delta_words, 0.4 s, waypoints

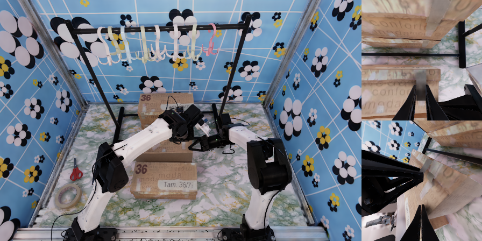R 43 742 453, -92 40 -5, 33 82 46, 0. L 2 716 500, 5 89 46, 100 -7 3, 17. Camera 879, -1 77 64, 100 1 0

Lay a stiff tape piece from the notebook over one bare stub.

R right 4 down 12 away 2 tipaway 1 cw 1 tipright 4 L right 2 down 14 tipaway 0 close 5
